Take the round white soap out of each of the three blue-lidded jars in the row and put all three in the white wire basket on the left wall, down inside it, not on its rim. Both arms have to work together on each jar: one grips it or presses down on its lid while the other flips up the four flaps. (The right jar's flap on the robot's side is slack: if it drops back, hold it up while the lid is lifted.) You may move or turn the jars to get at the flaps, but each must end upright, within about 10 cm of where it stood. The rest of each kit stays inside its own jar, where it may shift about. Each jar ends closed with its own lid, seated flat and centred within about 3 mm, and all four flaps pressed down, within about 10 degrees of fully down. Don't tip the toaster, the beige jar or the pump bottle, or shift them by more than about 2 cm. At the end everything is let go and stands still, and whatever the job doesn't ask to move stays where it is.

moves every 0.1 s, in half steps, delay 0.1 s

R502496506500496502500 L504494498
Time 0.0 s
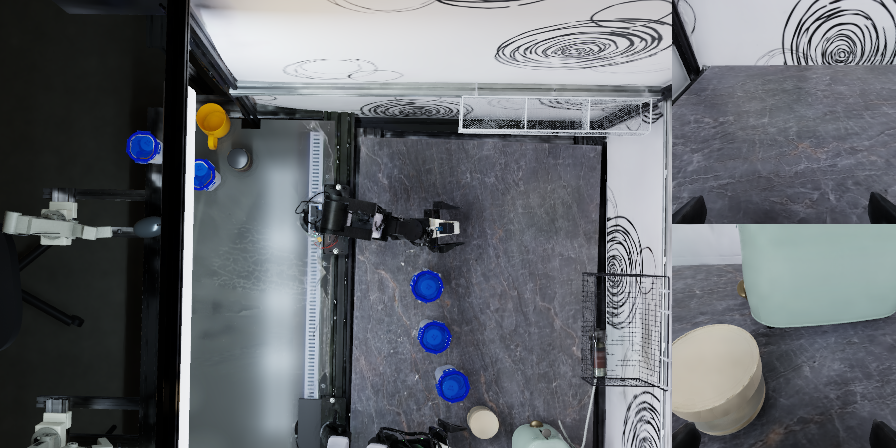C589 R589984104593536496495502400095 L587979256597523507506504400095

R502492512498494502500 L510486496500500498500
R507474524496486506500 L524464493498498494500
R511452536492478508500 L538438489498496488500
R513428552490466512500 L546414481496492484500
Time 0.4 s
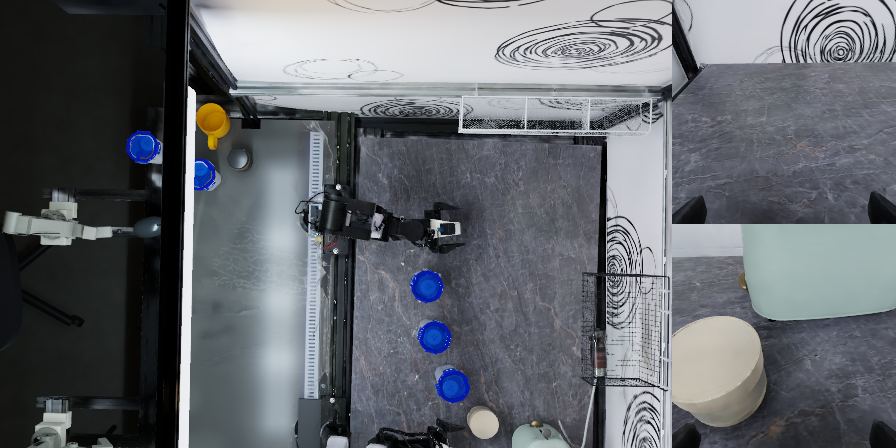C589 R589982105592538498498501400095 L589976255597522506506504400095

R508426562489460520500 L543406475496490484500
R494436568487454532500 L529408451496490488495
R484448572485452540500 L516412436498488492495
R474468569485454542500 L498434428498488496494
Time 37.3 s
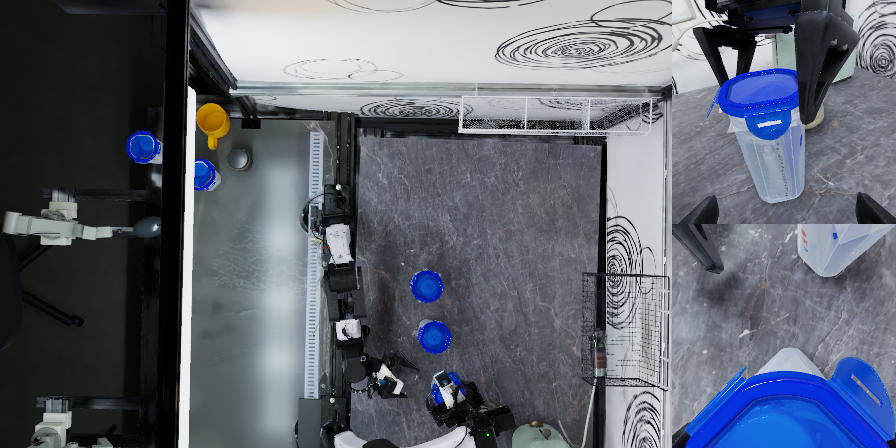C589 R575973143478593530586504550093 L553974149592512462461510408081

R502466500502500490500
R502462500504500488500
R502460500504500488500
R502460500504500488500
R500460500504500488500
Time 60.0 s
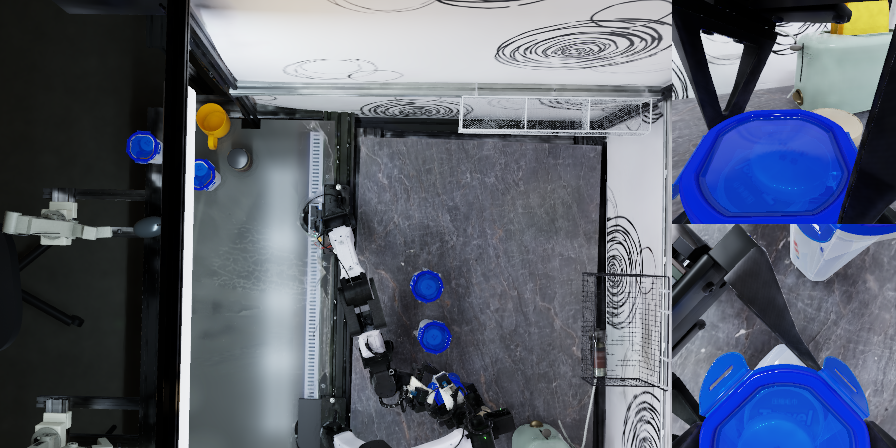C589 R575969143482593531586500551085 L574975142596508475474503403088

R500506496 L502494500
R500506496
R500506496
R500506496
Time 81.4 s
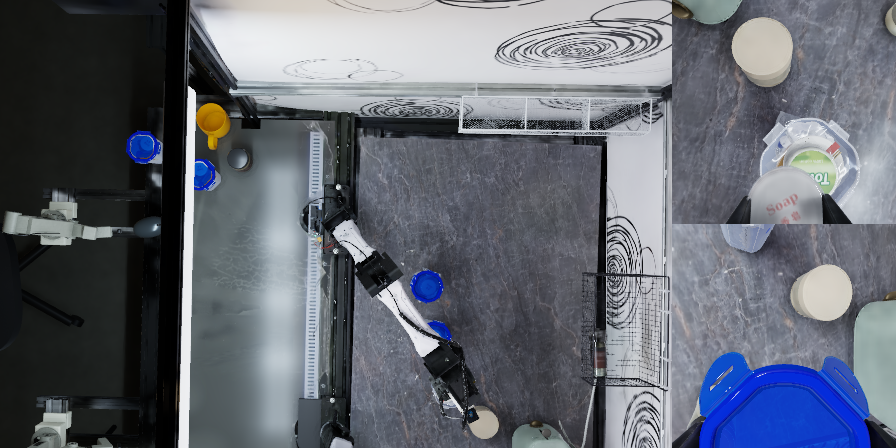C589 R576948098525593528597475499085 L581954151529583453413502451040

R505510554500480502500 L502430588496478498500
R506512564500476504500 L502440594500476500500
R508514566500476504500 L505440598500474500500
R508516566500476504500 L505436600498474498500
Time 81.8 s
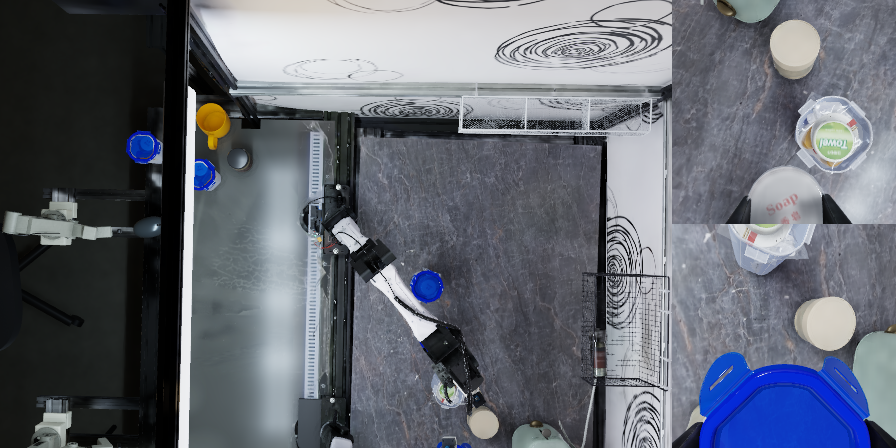C589 R576949106520593531597476509085 L582947160534582454417503444040

R510514566500476504500 L501436602498474498500
R507508546500484502500 L498448580498480498500
R509508546500484502500 L498450578498480498500
R511504550500482500500 L496454584498478498500
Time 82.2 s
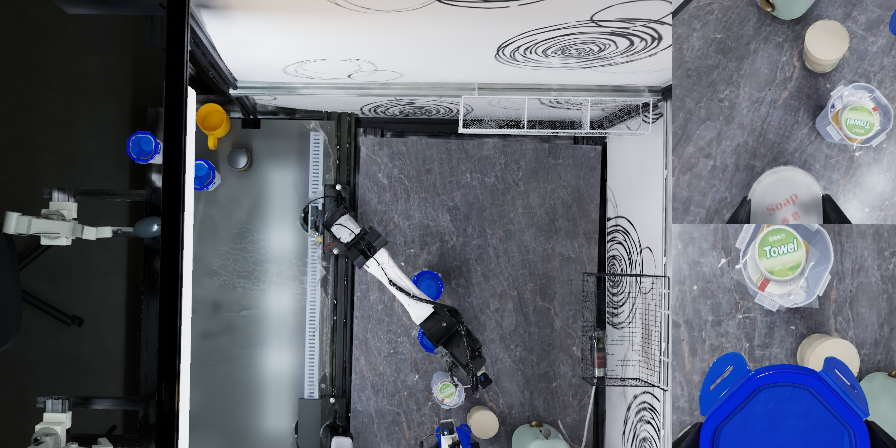C589 R577952116512593533596480521085 L584938173540581457424504435040

R514504566500476500500 L497454598500476500500
R513500550500482498500 L496456582498478498500
R511500544500484496500 L494450582498478496500
R511500540500486494500 L492454584498478498500
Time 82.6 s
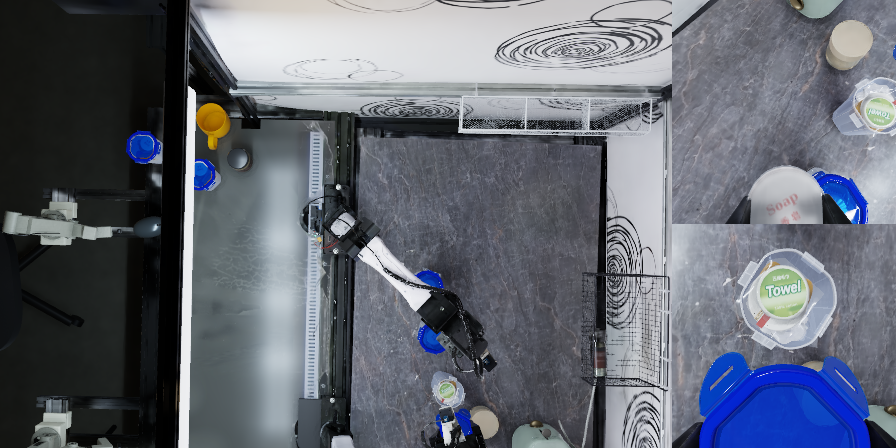C589 R578954125507594534593482531085 L585934183545580460430504429040

R513502550502482494500 L492454596498476498500
R513502540502486494500 L494460580498480498500
R513502532504488492500 L490460582498480496500
R513500528504490490500 L488460582498478496500
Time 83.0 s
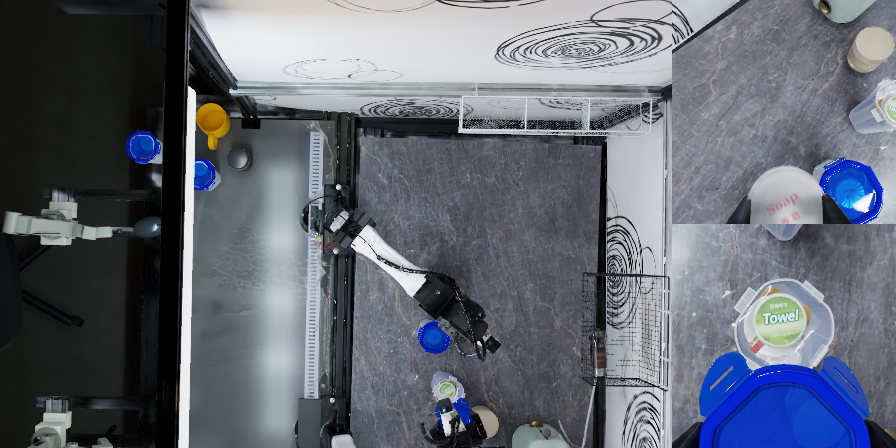C589 R578956130504594535591482538085 L586928193550579464437504423040

R511502534506488490500 L488458596498474496500
R507502528506490492500 L488462580498478496500
R505502524506492494500 L486462580496478496500
R504500518506492494500 L484464584498478496500
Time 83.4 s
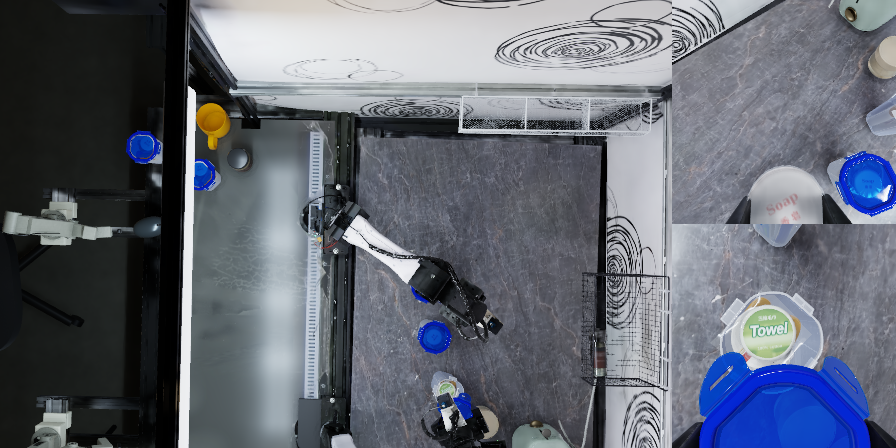C589 R580957134506593536589479540085 L586922205556576468445505416040

R503500520506492494500 L486462596498474496500
R500500518504492494500 L484468578498480496500
R500498514504494496500 L480466577498480496500
R500494512504494496500 L480466581498478496500
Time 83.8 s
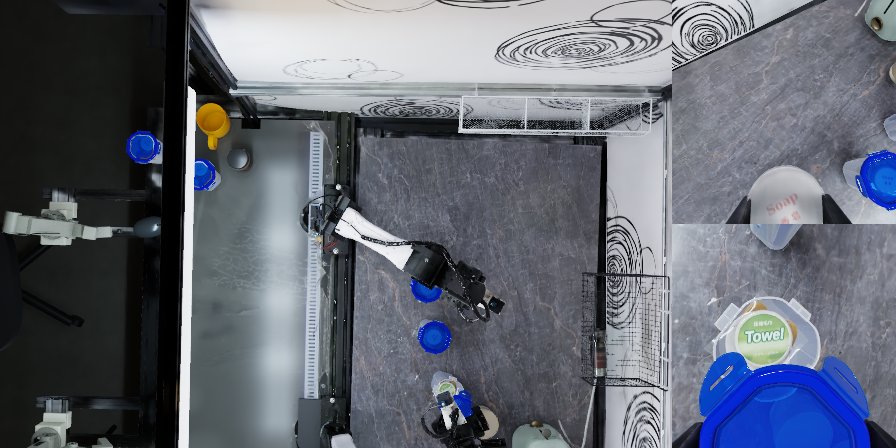C589 R580958135506593537588478542085 L586917216561575473454505411040

R500492510504494496500 L480464595498474496500
R500494510504494496500 L482468576498480494500
R500492508502496496500 L478462575496480492500
R500494508502496496500 L476460579496480492500
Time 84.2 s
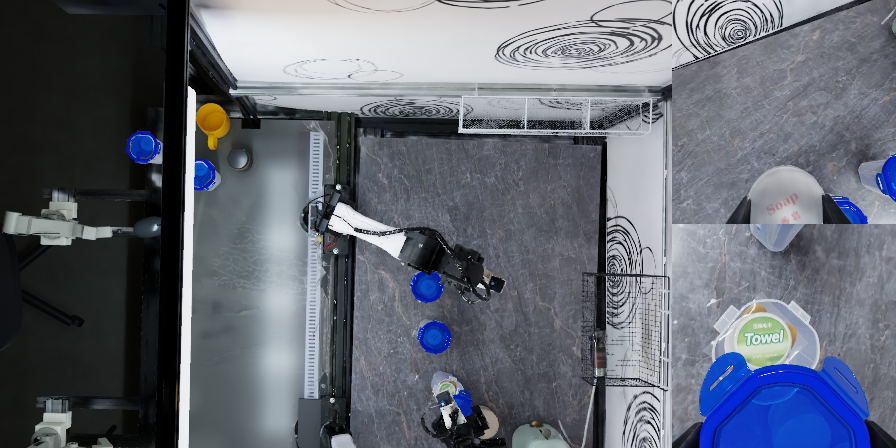C589 R580958135506592538588477542085 L586914228565573479464506407040

R500494506 L476460593496474492500
R500494504 L476466571498482494500
R500494500 L474462565498482492500
R500494500 L474458569498482490500
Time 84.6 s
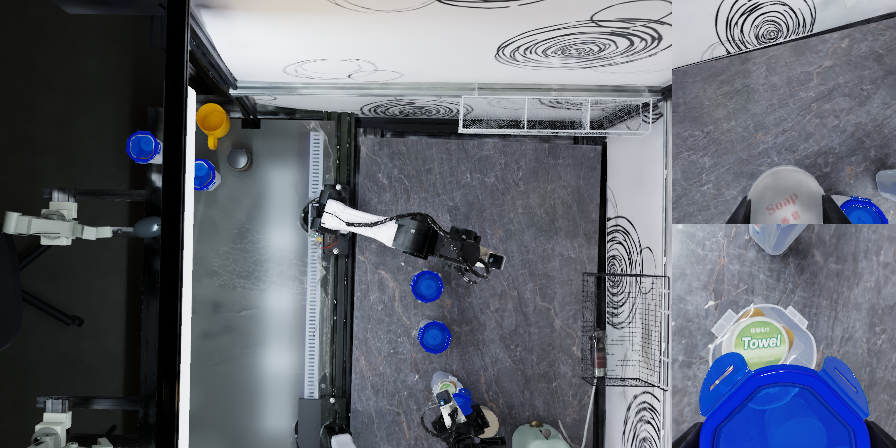C589 R580958136506592538587476543085 L585910239569571487476506403040

R500496500 L472454587498478488500
R500496500 L472458567498484488500
R500496500 L470456563498484488500
R500496500 L470456563498484486500
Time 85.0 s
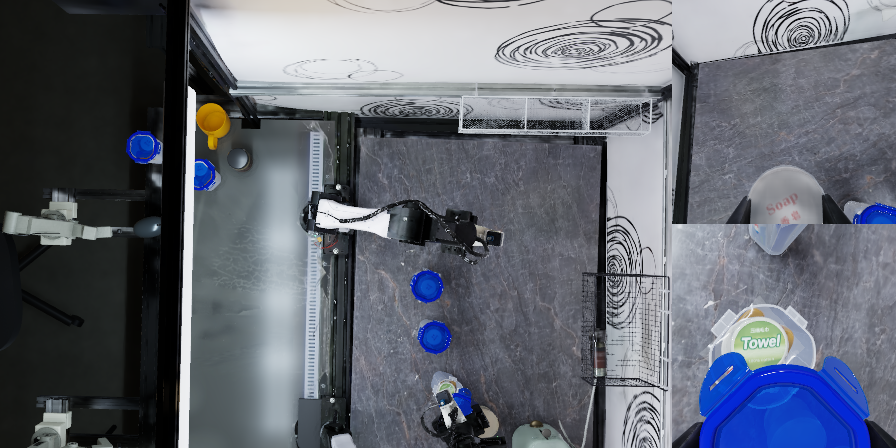C589 R580957136506592538587476544085 L584907251573569495488506401040

L470454581498478486500
L472460561500484488500
L471456557500486486500
L471456559500486486500
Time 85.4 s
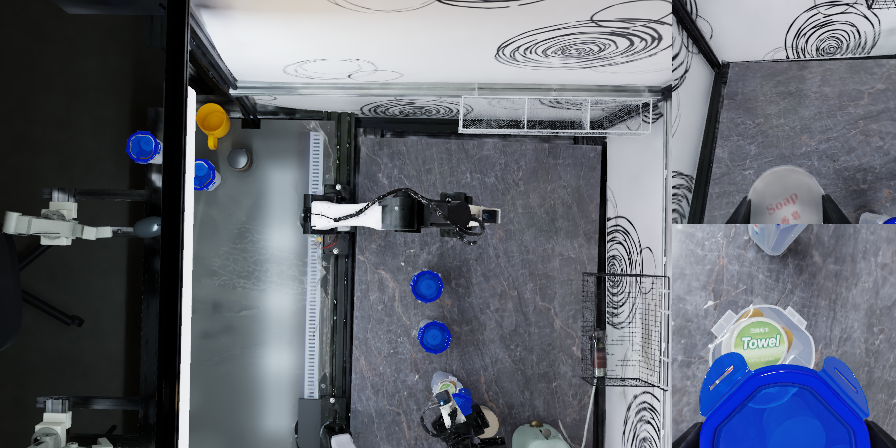C589 R580957136507592538587476544085 L583903263576565504500506400040

L470454577500478486500
L471458555500486488500
L471458551500486486500
L471462555500484486500
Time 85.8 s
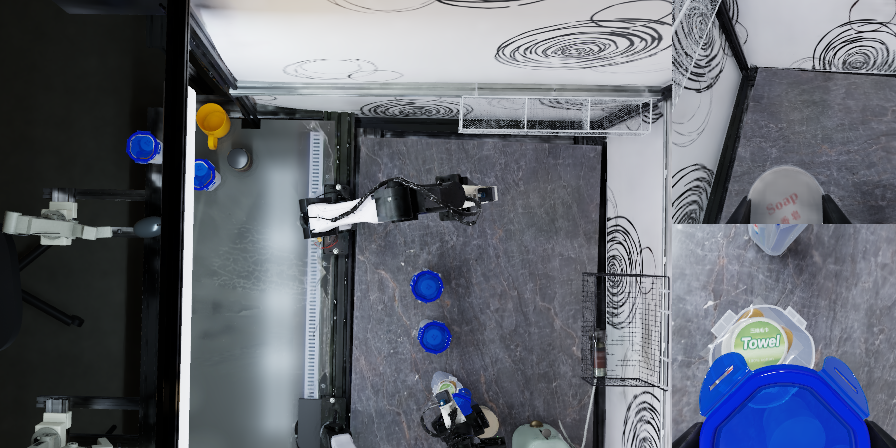C589 R580957136507592538587476544085 L581898275578562514513506401040

L470458573502478486500
L475458549502486486500
L477454549504486484500
L481460554502486486500
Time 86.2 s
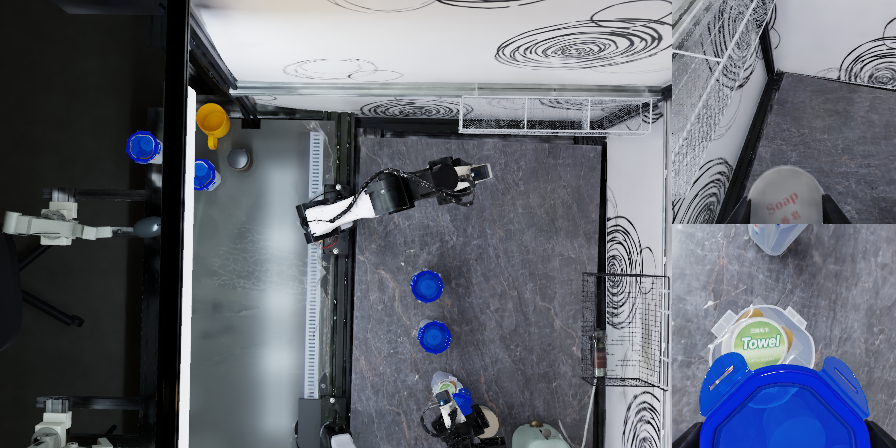C589 R580957136507592538587476544085 L578895285578559523524505403040

L480460565502482484500
L483460558504484484500
L487464544504488486500
L491466536504492486500
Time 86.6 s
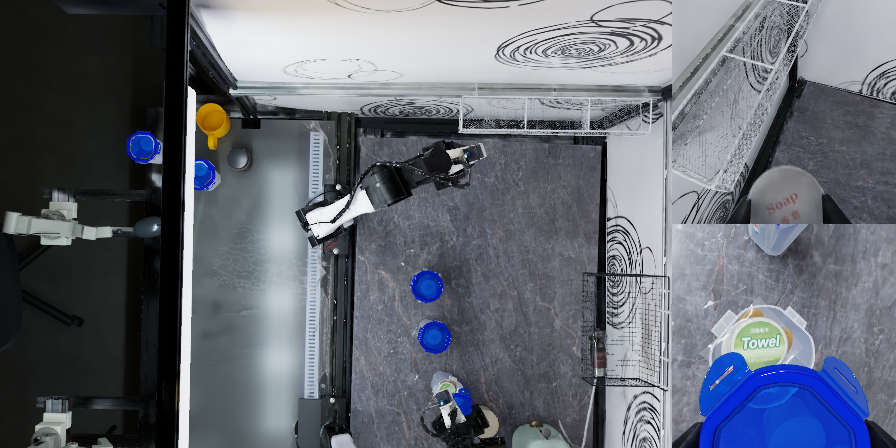C589 R580957136507592538587475544085 L575892296577556532536504407040

L493468526504494488500
L493472520504496490500
L494472516504496490500
L492472516504496490500
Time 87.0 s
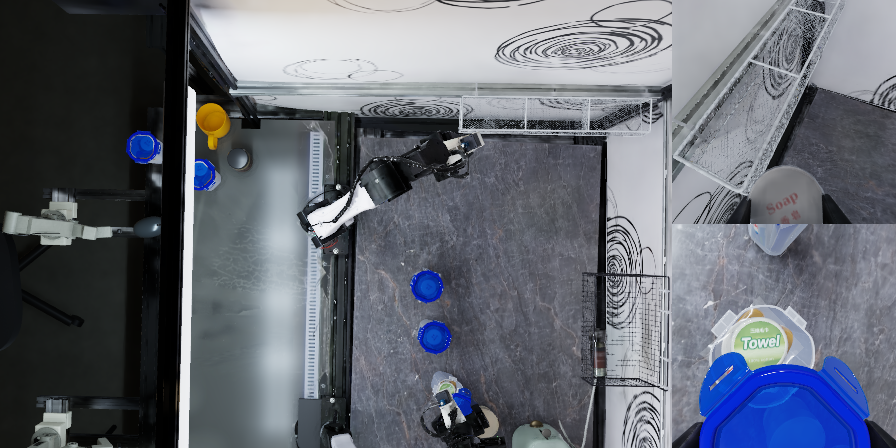C589 R580957136507592538587475544085 L574890301576554536541504409040

L492474516504496490500
L492474512504498490500
L494474512504498490500
L494472512504498490500
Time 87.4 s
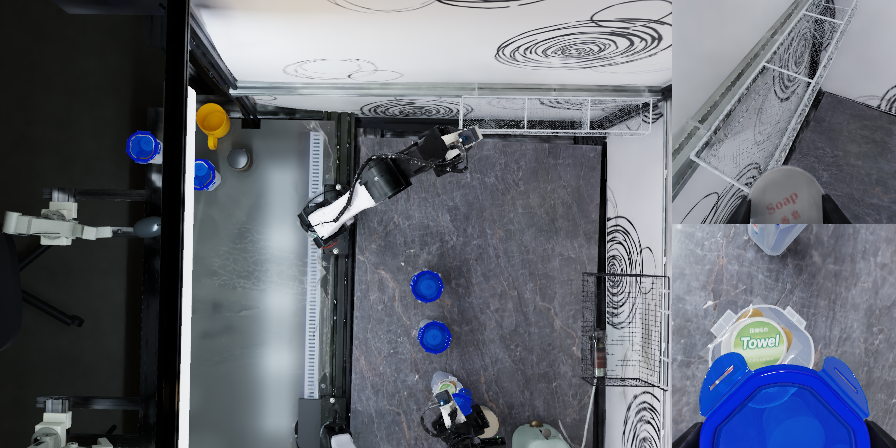C589 R580957136507592538587475544085 L573890304576553539544503410040

L496474508504500492500
L496476502504500492500
L496480496504502492500
L496482496504502494500
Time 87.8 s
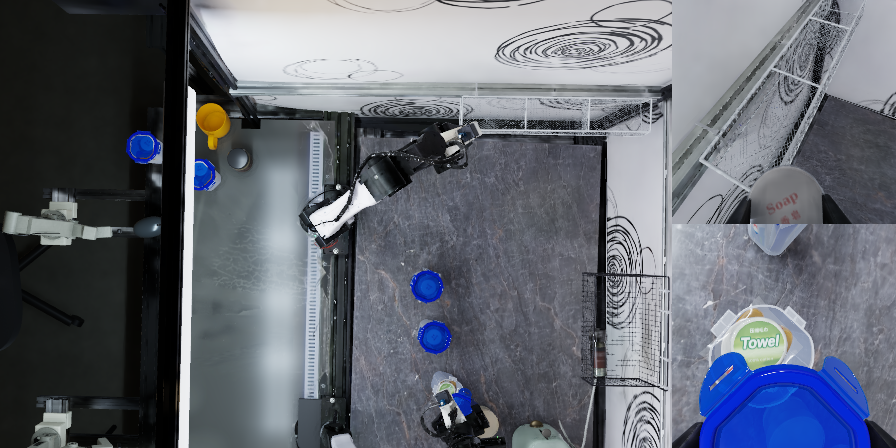C589 R580957136507592538587475544085 L573889306576552540545503411040

L496482496504502494500
L496482494504502494500
L496482496504502494500
L494484496502502494500
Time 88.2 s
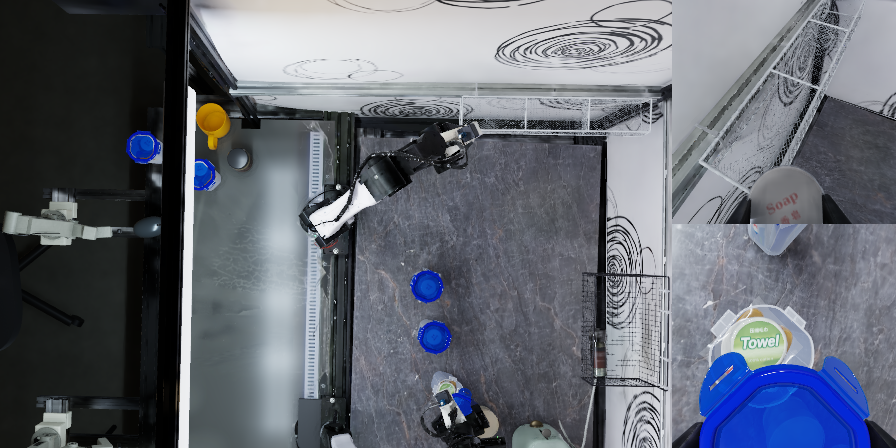C589 R580957136507592538587475544085 L573888306576551540545503411040

L494486496
L494488496
L496492496
L498496498
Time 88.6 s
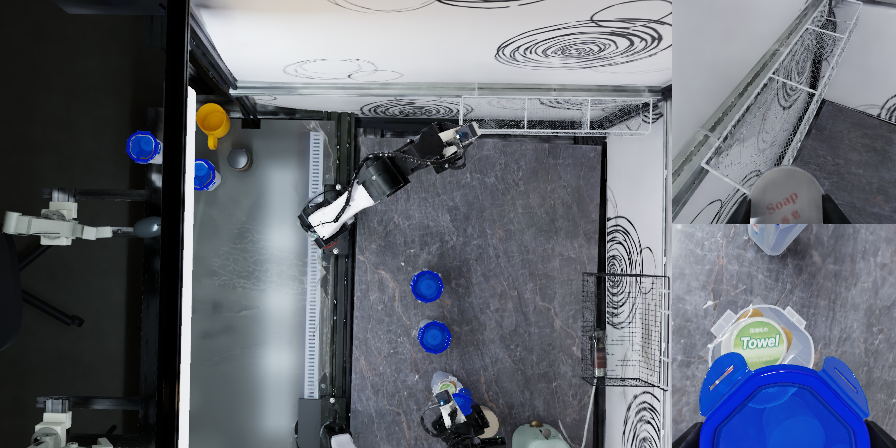C589 R580957136507592538587475544085 L573887306578549540544502410040

hold
L502504502
L502504502
L502504502
L500504502
L502504502
L500504502
L502504502
L502504502
R496502504 L512508504
R492504508500498502500 L522512507498500504500
R484508516500496504500 L544520519496502508500
